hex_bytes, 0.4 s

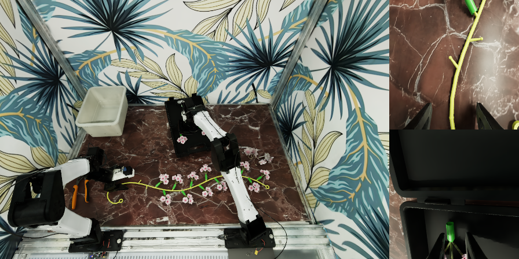R -57 846 612, -36 91 19, 93 33 18, 26. L -313 861 329, 55 83 7, 13 -1 -99, 55. Camera 880, 1 80 60, 100 -1 0

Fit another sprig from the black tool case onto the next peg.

7F581082080580B7FDB7E805804800800800800676
